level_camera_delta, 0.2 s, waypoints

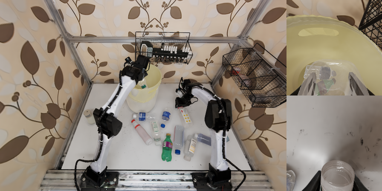R 275 778 525, -18 98 8, 96 16 22, 43. L -40 522 603, -9 64 76, 83 -37 41, 55. Camera 802, 0 77 63, 100 0 0

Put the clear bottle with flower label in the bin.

R494512498499500501468 L482585503477496513473
